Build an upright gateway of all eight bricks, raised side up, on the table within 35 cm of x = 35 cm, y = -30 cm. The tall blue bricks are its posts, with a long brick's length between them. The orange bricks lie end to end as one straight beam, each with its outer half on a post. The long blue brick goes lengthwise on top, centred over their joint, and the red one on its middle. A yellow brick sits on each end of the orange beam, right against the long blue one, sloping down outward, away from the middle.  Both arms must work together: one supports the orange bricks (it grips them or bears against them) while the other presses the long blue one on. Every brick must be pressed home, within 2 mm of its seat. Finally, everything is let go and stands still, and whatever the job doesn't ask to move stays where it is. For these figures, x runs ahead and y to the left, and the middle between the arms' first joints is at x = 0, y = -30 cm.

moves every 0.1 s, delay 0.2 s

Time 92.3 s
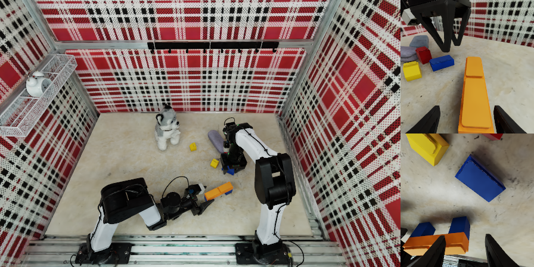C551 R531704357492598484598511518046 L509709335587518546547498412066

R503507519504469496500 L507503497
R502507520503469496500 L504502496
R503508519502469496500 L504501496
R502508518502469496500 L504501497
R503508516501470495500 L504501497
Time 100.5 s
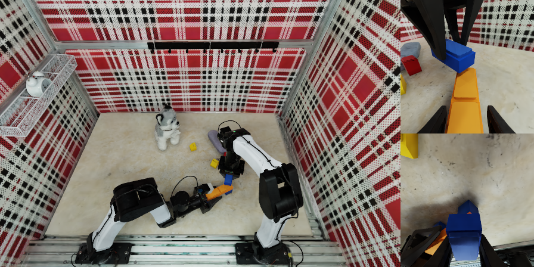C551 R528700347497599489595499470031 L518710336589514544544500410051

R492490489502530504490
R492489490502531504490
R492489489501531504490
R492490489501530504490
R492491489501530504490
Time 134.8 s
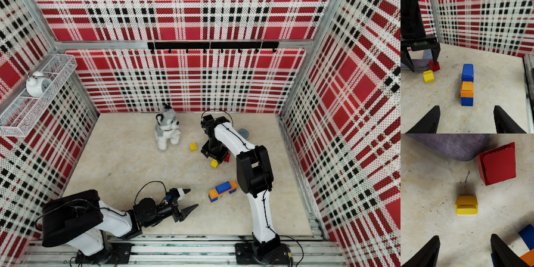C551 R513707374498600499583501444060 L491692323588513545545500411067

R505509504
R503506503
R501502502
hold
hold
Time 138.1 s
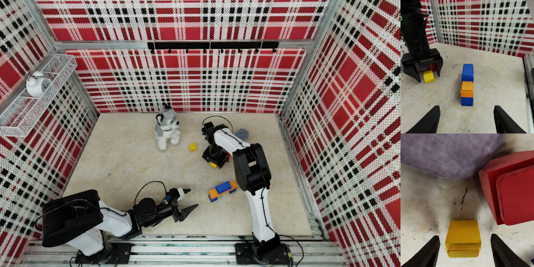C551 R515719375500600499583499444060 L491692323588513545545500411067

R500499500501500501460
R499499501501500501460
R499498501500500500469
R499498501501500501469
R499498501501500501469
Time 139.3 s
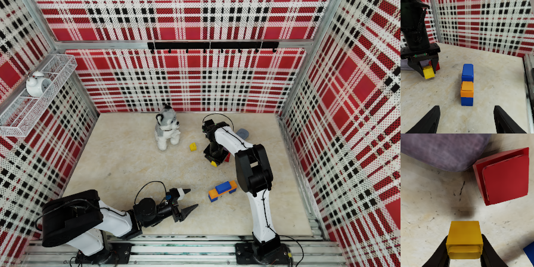C551 R515711375499600501583501444031 L491692323588513545545500411067

R494452456500513502490
R492467452498515501490
R496481462497512500490
R497485463497514500490
R496486462498515500490
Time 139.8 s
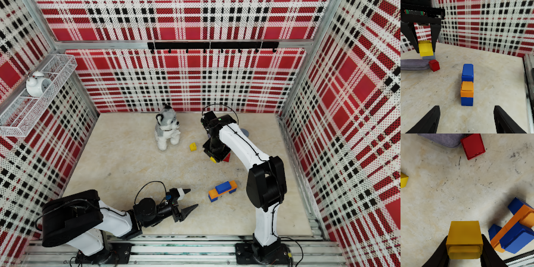C551 R512689364496600507576508436031 L491692323588513545545500411067

R495485453497517500490
R495484463499514501490
R497485464499515501490
R497488462499516500490
R495490454497517500490
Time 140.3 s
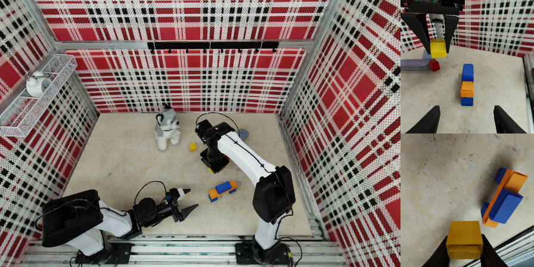C551 R510686350496600504566506425031 L491692323588513545545500411067

R496489463498514500490
R498495464498515500490
R499502462498517499490
R497509455497517499490
R496516470498514499490
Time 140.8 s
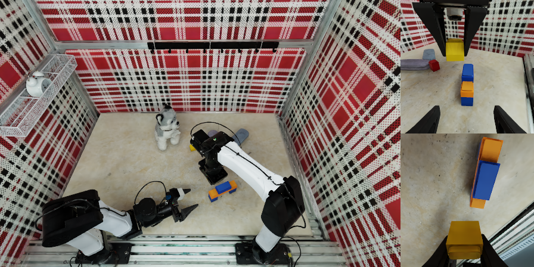C551 R508685336497600502554503416031 L491692323588513545545500411067

R498521487500511500490
R499524499500508500490
R498521503501505501490
R497512504501504502490
R498510506501503501490
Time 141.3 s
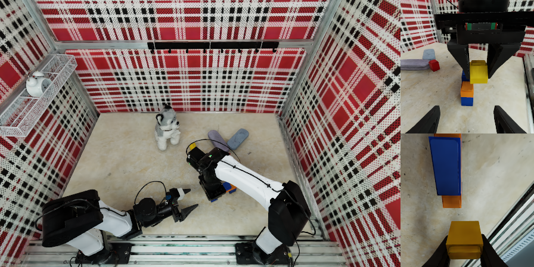C551 R508694326501600498545498411031 L491692323588513545545500411067

R500509507
R501510506
R502510505
R502509505
R502507505
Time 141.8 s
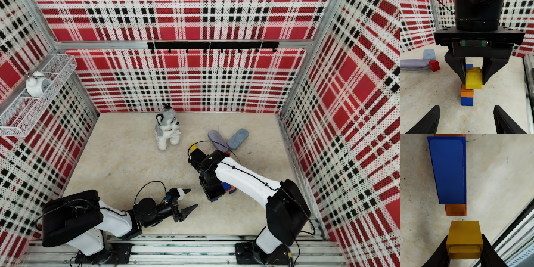C551 R508698328499600500543500409031 L491692323588513545545500411067

R503507505
R503506504
R502505502
R501503500
R501502499
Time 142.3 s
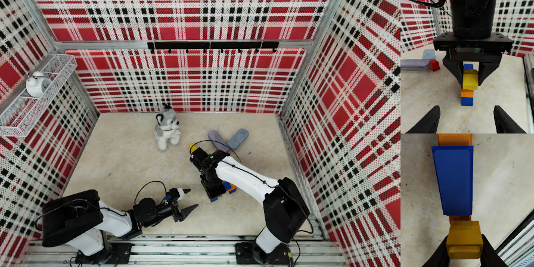C551 R509701331499600500542500409031 L491692323588513545545500411067

R501502498
R501502498
R501502498
R501501498
hold
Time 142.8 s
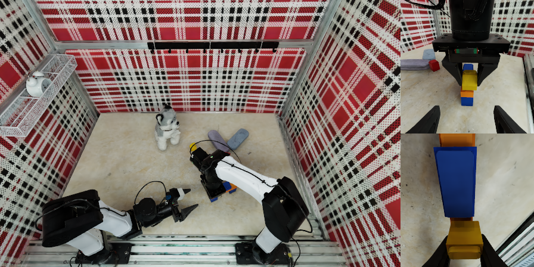C551 R509701331499600500542500409031 L491692323588513545545500411067

hold
hold
hold
hold
hold
hold
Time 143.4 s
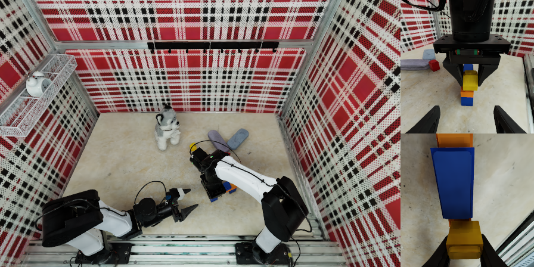C551 R509702331500600499542499409031 L491692323588513545545500411067

hold
R501501504
R503502506
R504503508
R503503509
R501503507
R498503505
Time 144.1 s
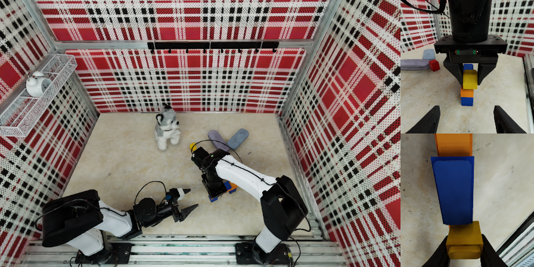C551 R511702332501600498541498409031 L491692323588513545545500411067

R497504504
R497506503
R498506503
R498505502
R498503503
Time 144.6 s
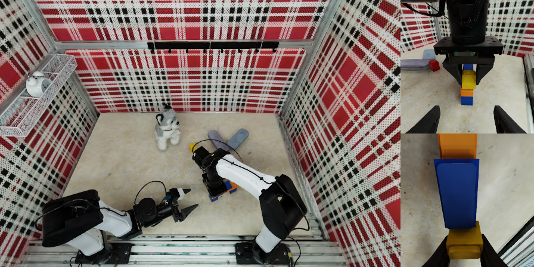C551 R511703332501600498542498409031 L491692323588513545545500411067

R498502503
R498502502
R499502502
R499501502
hold
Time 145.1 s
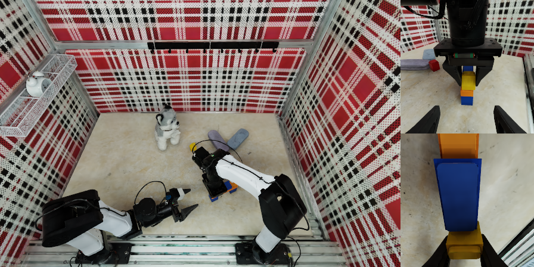C551 R511704333501600498542498409031 L491692323588513545545500411067

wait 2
R497503506
R495504512
R495504512
R495504511
R496503506
R499499501
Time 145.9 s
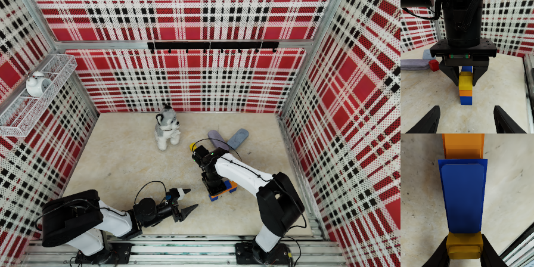C551 R510705334500600498542498409031 L491692323588513545545500411067

R501498497
R502497496
R503500495
R504503495499500499490
R504505494
R504506494498500497490
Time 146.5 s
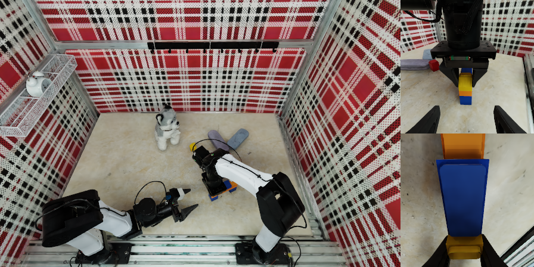C551 R510705334500600499542499409031 L491692323588513545545500411067

R505508493497500497490
R507510492496501496490
R507510492496501496490
R507510492496501496490
R507510492496500496490
R507510492496500496490
R507510492496500496490
R506510492496501496490
R506510492496500496490
R506510492496500496490
R504503496498501498490
R501497499500501500490
R501497499500501499539
R500498499500500499539
R500498499500500499533
R501498499
R501498499
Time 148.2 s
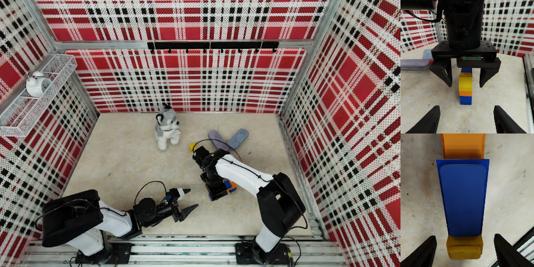C551 R510705334499600499542499409068 L491692323588513545545500411067

R501498499
R501498499
R501498499
R501498499
R500486500501500501500
R499475500503500503500
R498452502507500506500
R497433504510500508500
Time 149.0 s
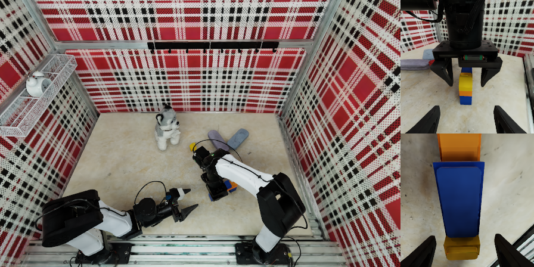C551 R511705334501600498542498409069 L491692323588513545545500411067

R494428512513494509500
R493434519514488508500
R492463526512482503500
R491485533511477500500
R489504539511475497490
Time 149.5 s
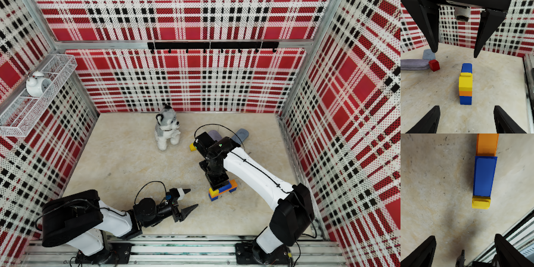C551 R508682339490599512546515413069 L491692323588513545545500411067

R486513545511473496490
R487508537510479498494
R484504540512479499500
R483504543514478500500
R485502538512482501500
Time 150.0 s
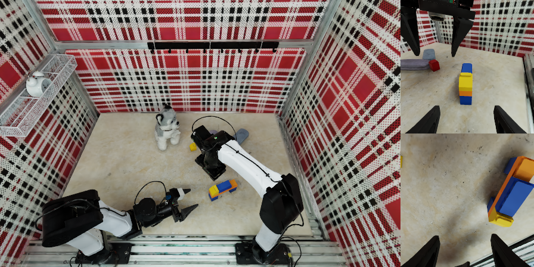C551 R505686349492599515569516429060 L491692323588513545545500411067

R485506541512481499500
R483506545513478499500
R484502539513482500500
R484504542513481499500
R483504545514479498500
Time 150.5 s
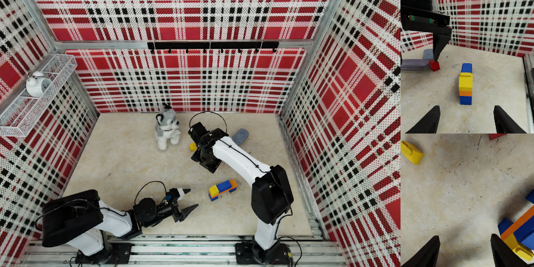C551 R501691360492597521584518449060 L491692323588513545545500411067

R485502540512483499500
R484505543513481498500
R484506545513479497500
R484501540513483499500
R484504543513482498500
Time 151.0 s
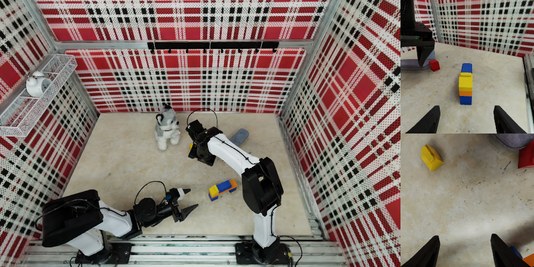C551 R498697371491596527594517470060 L491692323588513545545500411067

R483505545514480496500
R485502540513483498500
R485505543513482497500
R485504542513481496500
R485501541512484497500
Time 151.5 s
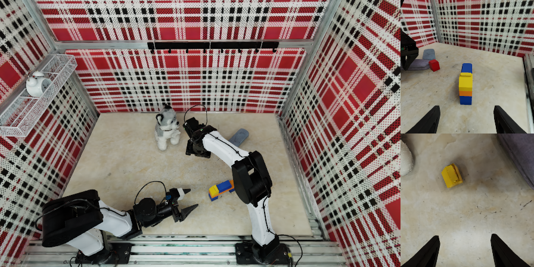C551 R494702382491594533599512492060 L491692323588513545545500411067

R486502538512485497500
R488500534511486498500
R488498534511487499500
R489498532510489499500
R490497528509490500500
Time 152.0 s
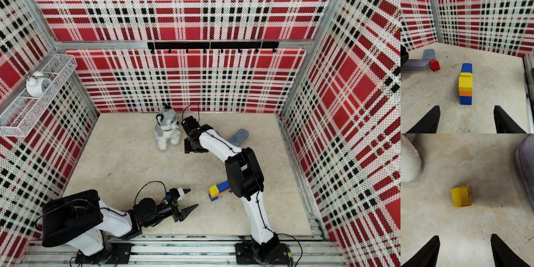C551 R491707391491592538599505511060 L491692323588513545545500411067

R491497525509492500500
R491496523508493501500
R491496523508494501500
R491496523508494501500
R492496523508494501500
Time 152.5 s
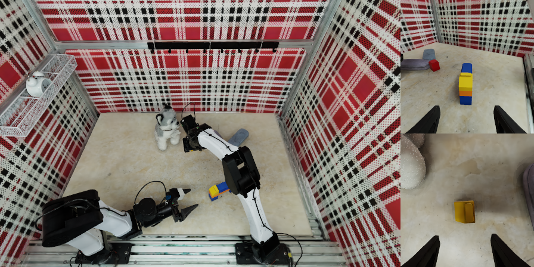C551 R489709396490591540598501522060 L491692323588513545545500411067

R493495520507496502500
R494493518506497503500
R495492516506498503500
R495492515506499503500
R494493514505499503500
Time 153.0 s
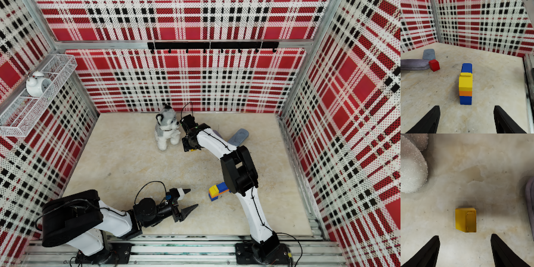C551 R488710399490590542596498526060 L491692323588513545545500411067

R494494514505499504500
R495494512505500503500
R497497508503500503500
R497499504
R498500501
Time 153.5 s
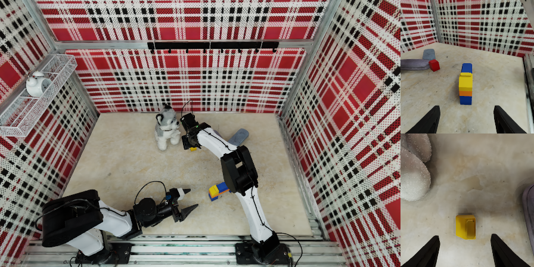C551 R487708402489588545596499527060 L491692323588513545545500411067

R498501499
hold
hold
hold
hold
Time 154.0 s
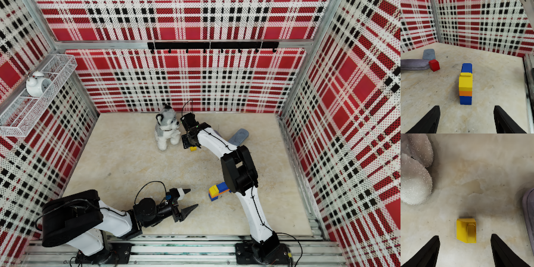C551 R487708403487588546596500527060 L491692323588513545545500411067

hold
R501510500
R501518501
R501520501
R502524498
R503523498
R503521498
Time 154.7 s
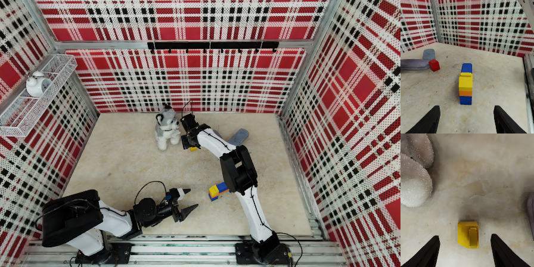C551 R486711403486587547596500527060 L491692323588513545545500411067

R502518498
R503517498
R502513498
R503513497
R503514497
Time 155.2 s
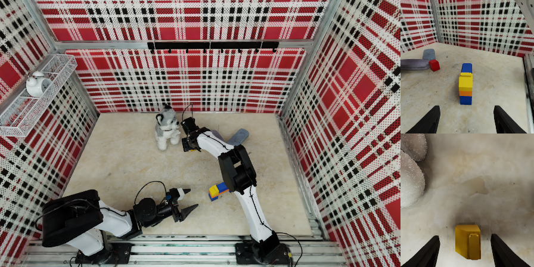C551 R486716404486587547596500527060 L491692323588513545545500411067

R503516496
R503514496
R503512496
R503509496
R503508496
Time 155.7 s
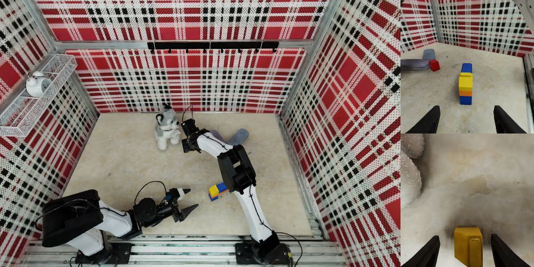C551 R486718404486587547596501527060 L491692323588513545545500411067

R503508496
R504508496
R503507496
R502505497
R501502499
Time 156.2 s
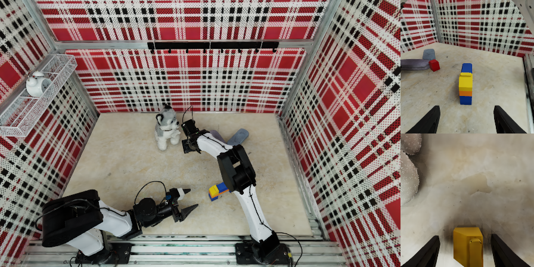C551 R487719403487588546596500527060 L491692323588513545545500411067

hold
hold
hold
R501500500500499500460
R500499500500499500460
R500500500500499500460
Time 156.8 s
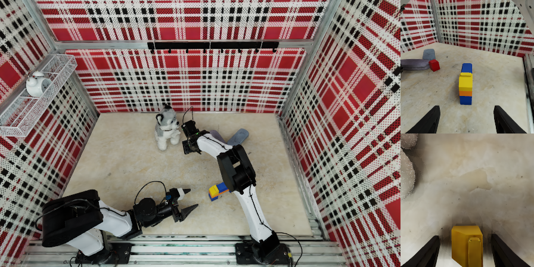C551 R487720403487588546596500527051 L491692323588513545545500411067

R500499500500500500470
R500499500500500500470
R500499500500500500470
R500489500
R500480500
R502460498
R503440496501501500490
